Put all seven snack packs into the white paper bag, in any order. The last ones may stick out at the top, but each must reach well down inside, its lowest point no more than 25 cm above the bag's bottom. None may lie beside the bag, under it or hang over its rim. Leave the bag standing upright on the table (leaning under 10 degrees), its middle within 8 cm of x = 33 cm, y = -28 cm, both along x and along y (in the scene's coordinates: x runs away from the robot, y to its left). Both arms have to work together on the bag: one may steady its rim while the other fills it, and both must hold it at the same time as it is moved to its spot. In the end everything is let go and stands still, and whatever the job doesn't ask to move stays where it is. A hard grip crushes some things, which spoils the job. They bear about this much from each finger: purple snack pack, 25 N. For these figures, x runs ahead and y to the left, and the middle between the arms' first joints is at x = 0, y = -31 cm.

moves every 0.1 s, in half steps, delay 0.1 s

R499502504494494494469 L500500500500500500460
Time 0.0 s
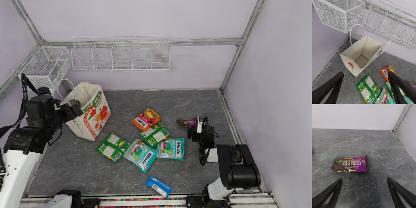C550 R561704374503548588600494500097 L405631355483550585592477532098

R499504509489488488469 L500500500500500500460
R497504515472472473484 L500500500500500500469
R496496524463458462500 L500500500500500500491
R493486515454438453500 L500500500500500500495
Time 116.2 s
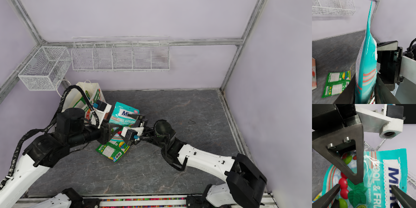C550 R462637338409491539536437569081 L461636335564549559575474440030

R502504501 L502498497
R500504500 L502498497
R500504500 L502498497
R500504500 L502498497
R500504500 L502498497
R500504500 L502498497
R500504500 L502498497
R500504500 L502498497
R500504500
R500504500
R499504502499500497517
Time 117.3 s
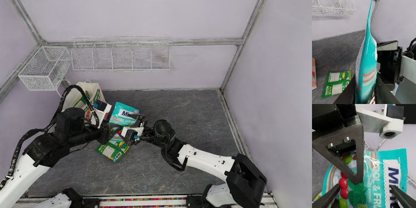C550 R462637338408491539536437569081 L461636335564549559575474439030

R499504502498500499517 L501500498
R501506503498500499511 L495498504
R502502504 L486496510
R520504494 L462490525501494498500
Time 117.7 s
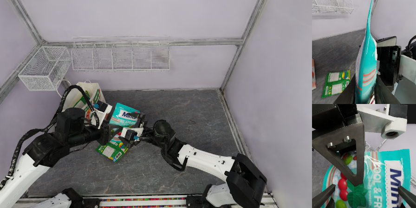C550 R462638337408492538535437570096 L462636334566550557574474438030

R540506486 L436484540503492499500
R546512487491502496494 L398468562509478501500
R541510496482504495494 L371452581516468505500
R486532525459504485488 L352440580521456509500
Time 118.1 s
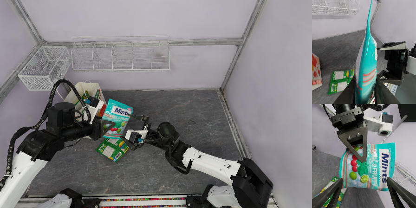C550 R467639336408493540535438570093 L451634340563550559576473441030

R440562549438506474488 L344438578522450514500
R397590571420512465488 L335442562521444519500
R379610576413518458488 L325442553520438520500
R381638561411526454488 L316444538516436523500
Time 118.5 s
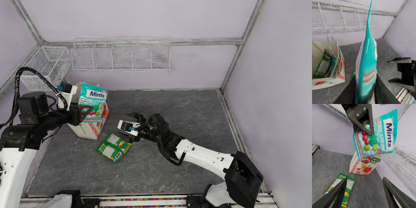C550 R457646344410514541530453583075 L427624352544544578590482459030

R395656548411530449488 L312444525515434524500
R415674531416536445488 L338456533505444522500
R430682519421540442488 L366468541497454519500
R455678504431540441488 L422494580481476511500
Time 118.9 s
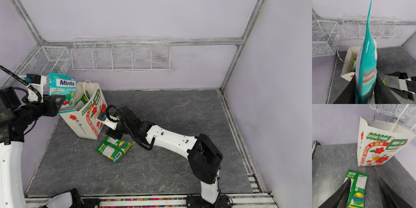C550 R437667352422551537532482593057 L402614357518541589598493484030

R472674491440540442488 L462516609467492503500
R495638485454534453491 L493532622461502498500
R509604487466528461495 L512542617456508495500
R517558489479520474500 L508540576463502498500
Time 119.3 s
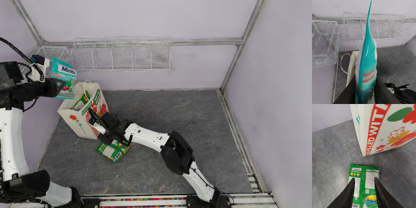C550 R429691352444577530543497590042 L400613376521552583598491480030

R514526497488514485500 L499532542471498500500
R511512498493510493500 L489528502478492500500
R506510499496508495500 L482516491486490503500
R503508499498506496500 L480516490489488502500
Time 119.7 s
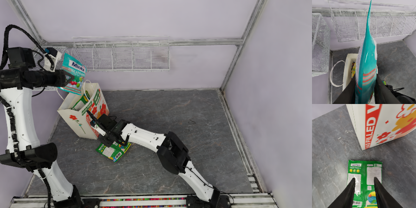C550 R431695351451583528548499588041 L403616386527561575596487476030

R500506500 L481512497493488503500
R498506499 L477510502495488504500
R498508499 L478510505495488504500
R498510499 L478510505495488504500
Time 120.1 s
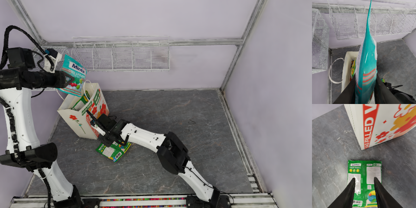C550 R431695351452583529550499587041 L403617384527562573596487476030

R500508500 L481508504496490502500
L486506503499492502500
L492502502
R499496502 L496500502
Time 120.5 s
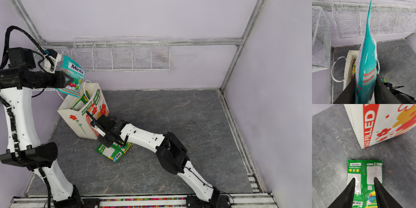C550 R431697351454584528550499586041 L402619385524565573597488479030

R499496502 L497490501
R500496500 L500488500
L501488498
L503490499
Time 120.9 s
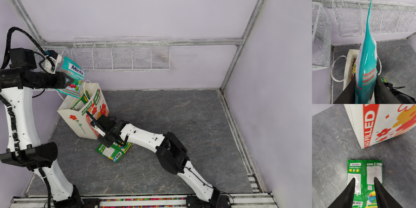C550 R431697351454584528550499586041 L401620385523565572597487481030

L502490497
L503488495
L502490494
L503492495
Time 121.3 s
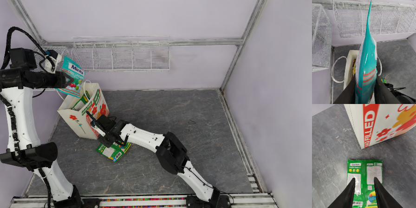C550 R431697351454584528550499586041 L401619385523564573597488481030

L502494497
hold
L501504503
L501506503
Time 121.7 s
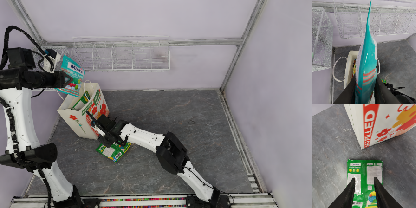C550 R431697351454584528550499586041 L401618384522563574597489480030

L502504501
L501504503
L501504503
L502504501
L502504501
L502504501
L499504502
L501504503
R499494502 L501504503
R499496502 L501504503
R493504503 L501514503494500498500
R490512505 L501524503489500498500
